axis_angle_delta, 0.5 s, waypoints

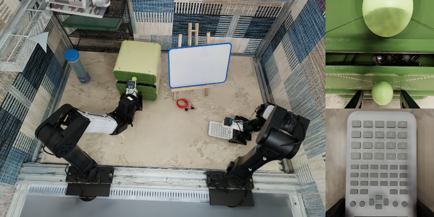R 223 -345 14, 8 47 -88, 99 -16 0, 85. L 373 137 107, 93 -7 -37, -8 -100 -1, 45. Camera -144 -7 907, 48 1 -88, 3 -100 1

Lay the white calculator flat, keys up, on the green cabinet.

right position: 0.4 0.0 -0.4; rotation: -0.16 -0.02 -0.99 0.2; gripper: 7.0
left position: 2.0 -0.6 0.8; rotation: -0.42 -0.78 -0.46 2.0; gripper: 4.4
